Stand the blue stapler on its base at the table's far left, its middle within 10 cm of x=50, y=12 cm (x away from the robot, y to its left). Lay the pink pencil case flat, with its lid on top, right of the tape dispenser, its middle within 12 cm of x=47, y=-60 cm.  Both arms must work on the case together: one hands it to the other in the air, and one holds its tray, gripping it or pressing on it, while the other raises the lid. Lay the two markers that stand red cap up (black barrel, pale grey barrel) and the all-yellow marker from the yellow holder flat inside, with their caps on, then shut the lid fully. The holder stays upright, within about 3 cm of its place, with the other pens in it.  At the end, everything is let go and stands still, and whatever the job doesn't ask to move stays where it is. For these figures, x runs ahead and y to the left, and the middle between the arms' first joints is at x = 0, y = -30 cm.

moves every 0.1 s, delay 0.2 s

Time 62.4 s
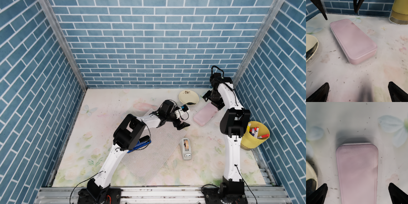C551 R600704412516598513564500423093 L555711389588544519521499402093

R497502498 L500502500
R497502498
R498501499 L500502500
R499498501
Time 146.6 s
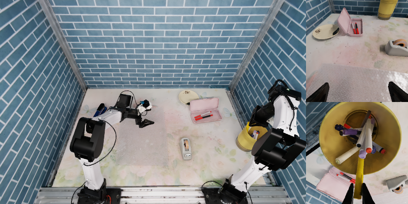C551 R627674358494599511449506414013 L499690381589544516518499402093

R473457486516501488500
R475468484516502488500
R479476487515502489500
R485482491514503490500
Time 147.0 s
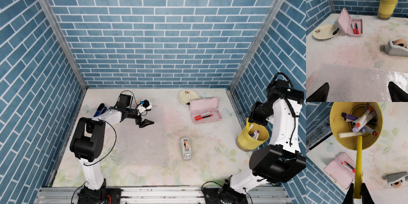C551 R618660354504597525452524416012 L499690381589544516518499402093

R493487498510503493500
R496490499509503494500
R496491499509503494500
R495492497509502494500
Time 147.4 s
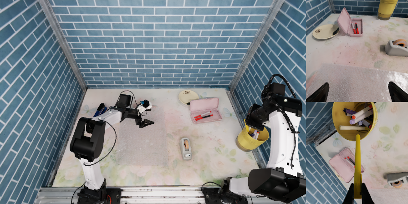C551 R611655350512593535454536419012 L499690381589544516518499402093

R495489496510502494500
R496489497509502495500
R497490499508501494500
R497491500508501494500
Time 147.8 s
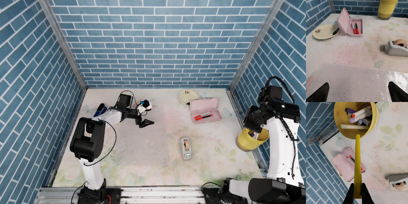C551 R609655348516591539455542421011 L499690381589544516518499402093

R498491500507502495500
R500491500507502496500
R503492502506502497500
R503494503505502497500
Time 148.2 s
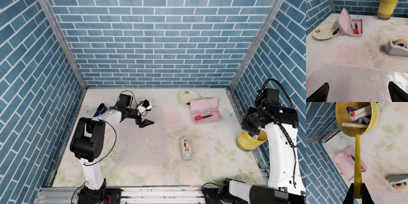C551 R607654347519588543457547423011 L499690381589544516518499402093

R503494503504501498500
R503494503504501498500
R503494503504501498500
R502494502504501498500
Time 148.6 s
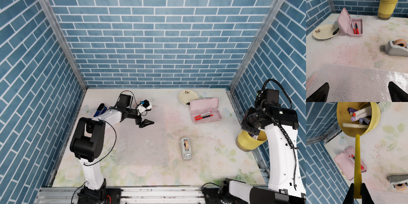C551 R607653347520588544457548424011 L499690381589544516518499402093

R502496501503501499500
R501498501
hold
hold
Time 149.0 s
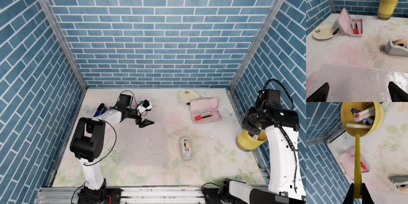C551 R607652347522586547457552426011 L499690381589544516518499402093

hold
hold
R493500511494496494500
R485499523490492489500
R480501532487490484500
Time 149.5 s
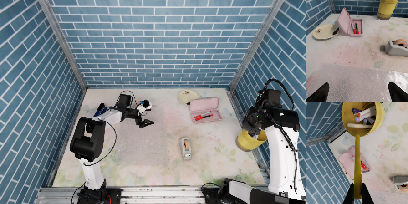C551 R607652347522585547457552426011 L499690381589544516518499402093

R483503531486491482500
R487511524486493481500
R490514521487493481500
R491520519487494482500
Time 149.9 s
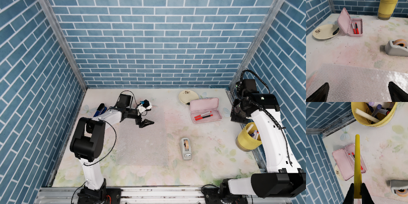C551 R599655360528588539475546415011 L499690381589544516518499402093

R492523519488493483500
R492525520489493483500
R491525521490492484500
R491527522490492484500
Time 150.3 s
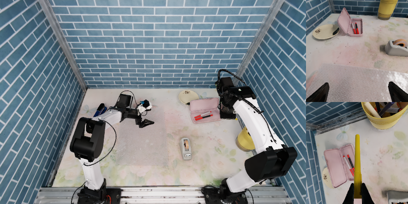C551 R594663367539587530489536408011 L499690381589544516518499402093

R491530522490491484500
R491530522490491485500
R490530522490491485500
R490531522489491485500
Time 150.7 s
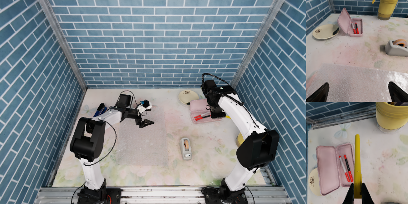C551 R590674374548584524501528404011 L499690381589544516518499402093

R490530523490491485500
R489527524490491485500
R489526524491490485500
R490527523490490485500
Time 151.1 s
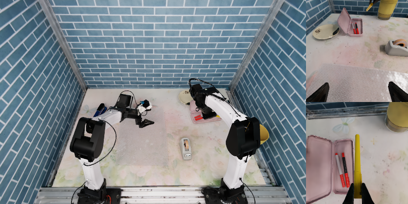C551 R585686382556580520511516402011 L499690381589544516518499402093

R491529521490491485500
R494530516491492487500
R496530511493494489500
R499519505495496492500
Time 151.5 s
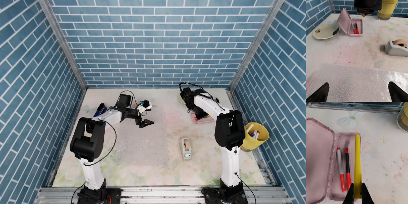C551 R581698389564575518520506402011 L499690381589544516518499402093

R500518502497497494500
R501518500497497495500
R501521498496497496500
R501518496495498496500
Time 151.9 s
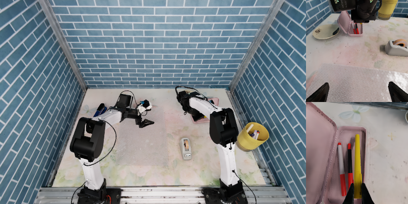C551 R580705392566573519523504403011 L499690381589544516518499402093

R501517496495498496500
R500517495495498496500
R499519494494498497500
R498520493494498497500
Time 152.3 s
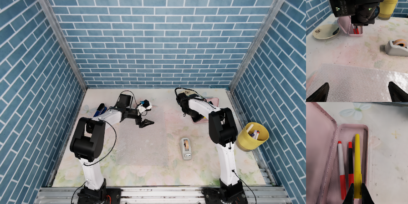C551 R580708393567571520524505403011 L499690381589544516518499402093

R498521492494499498500
R498520492494499498500
R499519492494499498500
R499516492494499498500
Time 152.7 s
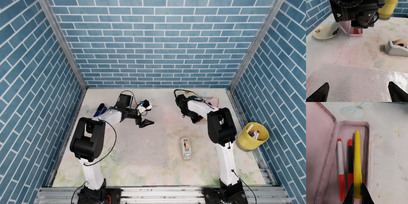C551 R579711393568571521525505403011 L499690381589544516518499402093

R500514492494499498500
R500512492494499498500
R500511492494499498500
R500511492494500498500
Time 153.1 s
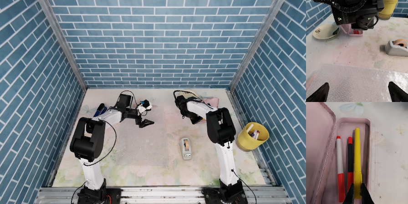C551 R579713393568570521525505403011 L499690381589544516518499402093

R500510492494500498500
R500509492494500499500
R501503494496500499500
R501499496
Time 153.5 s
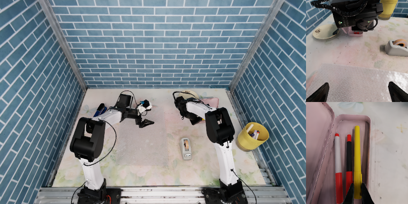C551 R579715392568570520525502403011 L499690381589544516518499402093

R501498497
R500499498
hold
hold
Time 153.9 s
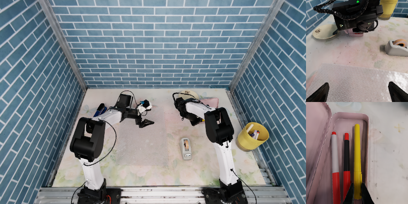C551 R579716391569570518526499403011 L499690381589544516518499402093

hold
hold
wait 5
R500499501500500501514
R500499501500500501507
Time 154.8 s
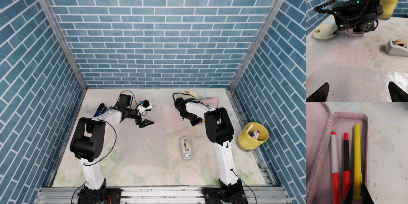C551 R579716391569570517525499403011 L499690381589544516518499402093

hold
hold
R501498501
R501498501
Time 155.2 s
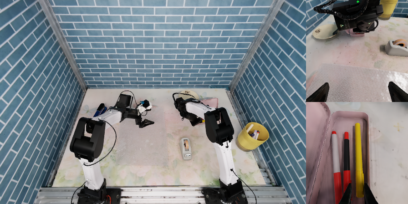C551 R579716390569571517525499403019 L499690381589544516518499402093

R501498501
R501498501
R501498501
R498484501 L511504502
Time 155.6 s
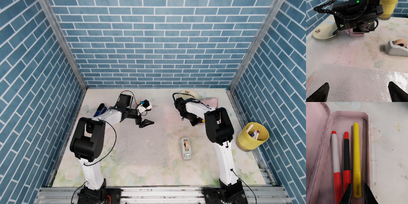C551 R579716390568571517525499403019 L499690381589544516518499402093

R496470500 L523508504
R497458500502500501500 L533511506
R499452498504500503500 L537511510
R508451497508500507500 L536506515502497499500
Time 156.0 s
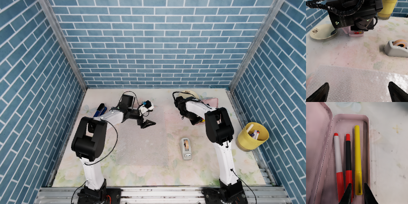C551 R578713391568571517525499403019 L503692380588544514517497402093

R515453499512500512500 L536501519503496498500
R521458500514500515500 L536500520504496498500
R525464505515501516500 L536501519504497498500
R520472518515500516500 L536503518504497498500
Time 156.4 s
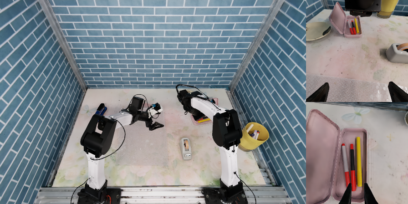C551 R580698390563575523525509404019 L515698380588546512516495401093

R513479529515498515500 L536503517503497498500
R504490540512497512500 L537503517503497498500
R498494547510497510500 L537503517503497498500
R493495553509497508500 L537503517503497498500
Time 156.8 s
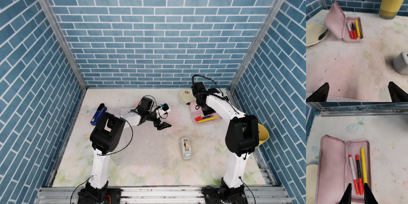C551 R588689393552579531519525405019 L527702383588546513516496401093

R493503553507498506500 L536504517503497498500
R496508546504498505500 L533505517503497498500
R498508539503499504500 L529505515503497498500
R500506532502499503500 L524504514502497498500
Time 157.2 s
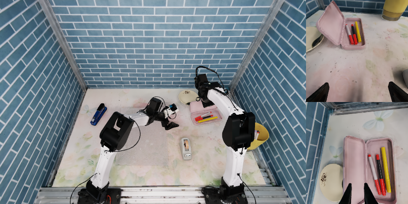C551 R587685408545580540518535408019 L539705385588546513516496401093

R500505521 L516500512502497498500
R500506517500499501500 L513498512503498498500
R500508514500499501500 L512497512503498498500
R501508516 L513498512503498498500
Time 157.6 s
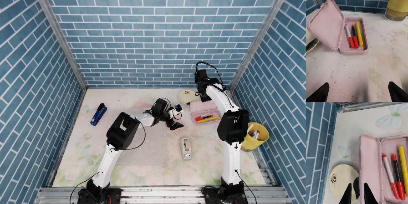C551 R586685417542580542517539409019 L545709387588546514517496402093

R502508515500499501500 L512500509502499498500
R502508515 L511501507
R501508514500500501500 L510500508
R501508513 L510499508
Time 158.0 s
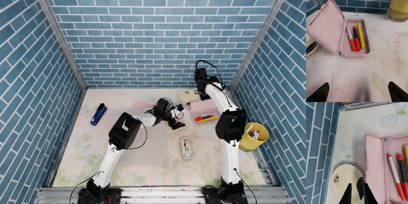C551 R586685420541580543516540410019 L548710388588546514518497402093

R501509512500500501500 L510498508502498499500
R502509509 L507498506
R502509506 L505498506
R502508505 L503498505
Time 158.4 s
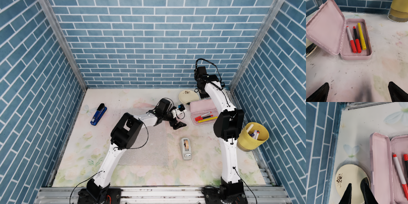C551 R586685423540581544516541410019 L550711389588545515518497402093

R502508506 L502498506
R502507506 L502498506
R502507506 L502498506
R502507506 L502498505
R501504505 L501498504
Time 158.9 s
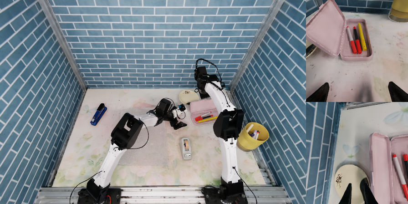C551 R586686423540581543516540410019 L551711390588545515518498402093

R500500505 L501498502
R499497504 L501497502
R499497503 L501498501
L501498501
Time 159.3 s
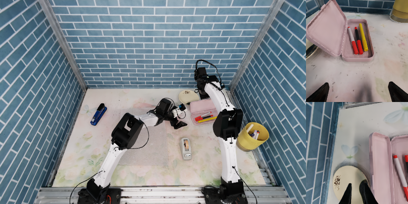C551 R587688424540581542516540410019 L551711390588545516519498402093

hold
hold
hold
hold
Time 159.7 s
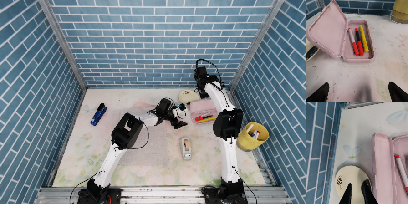C551 R587687425540581544516541410019 L551710391588545517519498402093

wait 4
L506507500
L513513501
L519519501500499500500
L521522500
L520518501
L519512503
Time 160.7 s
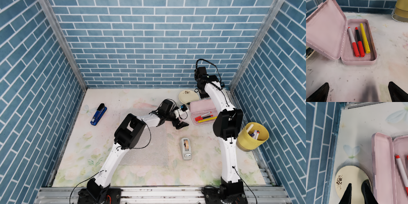C551 R587687425540581544516541410019 L555714391588544517519499402093

L517505505
L515502505
L509503503
L503505500
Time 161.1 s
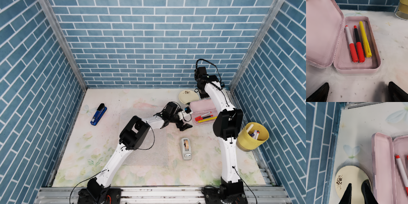C551 R587687425540581544516541410019 L562718392588544517519499402093

L499507498497498502500
L498507498497499502500
L498506498498499502500
L502506498
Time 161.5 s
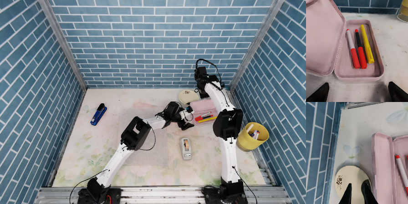C551 R587687425540581544516541410019 L564718393589542518520500402093

L505506498
L508505499
L509503500
L507502500
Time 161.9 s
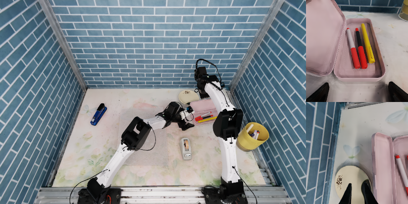C551 R587687425540581544516541410019 L565719393588543519521500402093

L506502500
L506502500
L506502501
L504502500
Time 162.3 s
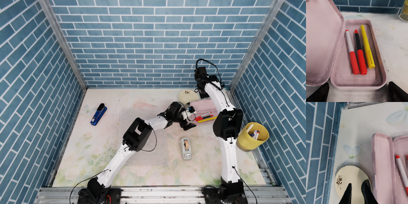C551 R587687425540581544516541410019 L568719393588543518521500402093

L502502499
L500502498
L500502498
L500502499
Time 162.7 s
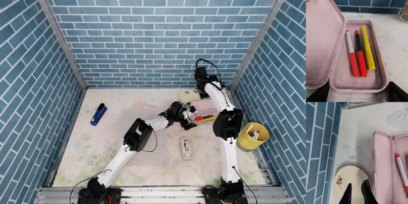C551 R587687425540581544516541410019 L569719394588544519521500402093

L500502499
L500502498
L500502499
L500502499
L500502499
L500502499
L500502499
L500502499
L500502499499500500495
L500501499499500500495
L500502499499500500494
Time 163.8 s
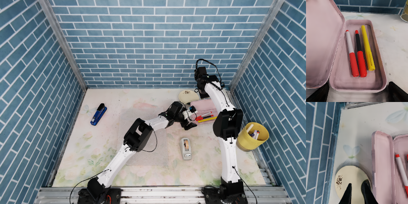C551 R587687425540581543516541410019 L569719394588544519521499402093

L499502499499500500494
L500502499500500500494
L500502499500500500494
L499502499500500500494
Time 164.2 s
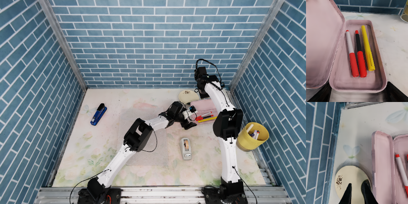C551 R587687425540581543516541410019 L569719394588544519521499402084

L500502499500500501494
L499502499500500501495
L499502499500500500495
R501508511 L499502499500500500507
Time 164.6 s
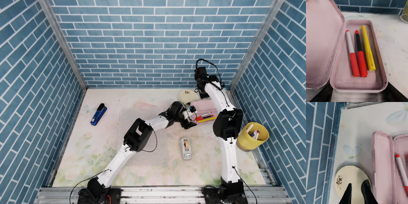C551 R587687425540581543516541410019 L569719394588544519521499402081

R502515521
R501523521
R503526511 L499502499
R504520497500499501500
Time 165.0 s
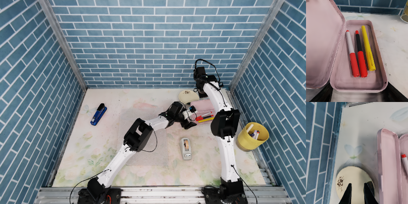C551 R586691429540581544516541410019 L569719394588543519522499402081

R504512496504498502500 L499502499
R505490486506497506500 L499502499
R506482472503495508500 L497501503
R506482463500493512500 L495501506
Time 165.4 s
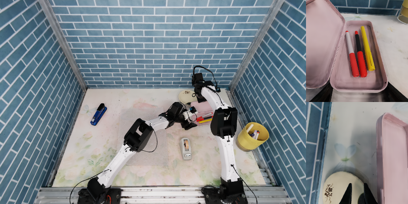C551 R588703429540581542516539409018 L570719392589543517519499402081

R505485459497491515500 L496501505
R506493459496490518500 L496501505
R505499460495489521500 L496501505
R502500465499489521500 L496501505
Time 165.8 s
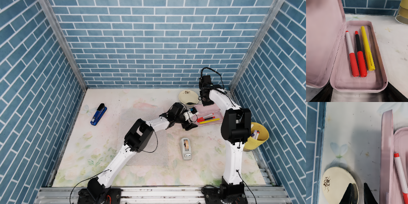C551 R590699417530585543515540410018 L571719391589543516518499402081

R498496472503489521500 L496501504
R495497480507490516500 L497501504
R494501486508492511500 L497501504
R494503495509494507500 L497501504
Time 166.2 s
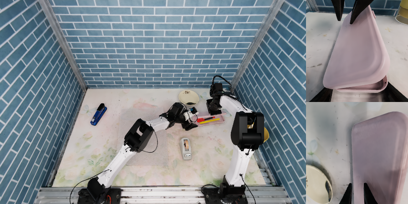C551 R595706401511593534514532406018 L571719391589543516518499402081

R495502501510496504500 L497501503
R498498507511497503500 L497501503
R499502506509498502500 L498500502
R499502505506498502500 L498500502
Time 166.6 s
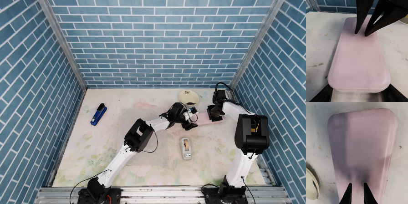C551 R594712396503593536516535408018 L571719392589543517519499402081

R499502504504499501500
R500502501
R500503500
R500503499
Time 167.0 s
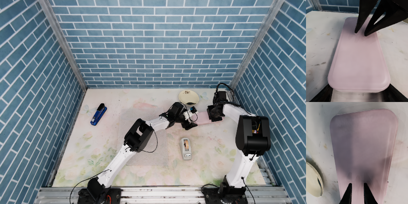C551 R593712397502591541516540410018 L570719393588543519521499402081

R500503499
R500489498 L500500498
R500475498 L501500498
R500462498 L501500498
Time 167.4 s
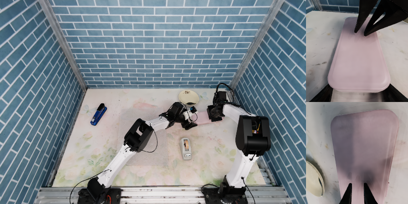C551 R593712397502591542516541410018 L570719393588543519521499402081

R501449500 L501500498
R501441504503499500500 L501500498
R501441503504499500500 L501500497
R501447501504499500500 L502500497
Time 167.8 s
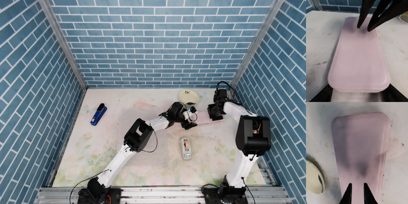C551 R593707396501593538516537409018 L570719393588543518521499402081

R500461498503500500500 L502500498
R500465498503500500500 L501500498
R500466500504500500500 L501500498
R501463503505500500500 L501500498
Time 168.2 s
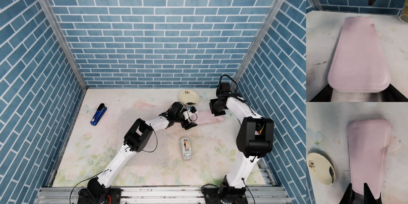C551 R593698397501593538517537409018 L570719393588543518521499402081

R501462504506500500500 L501501498
R501464504506500500500
R501466503506500500500 L501501498
R501465503506500500500 L501501498
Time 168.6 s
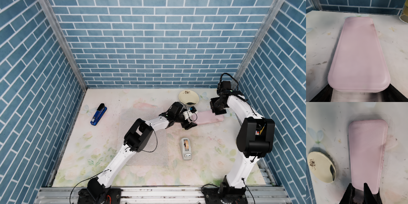C551 R593695396501593536516536408018 L570719393588543518521499402081

R501465503506500500500 L501501498
R501468504507500500500 L500501498
R501471503507500500500 L500501498
R501474503506500500500 L501501498
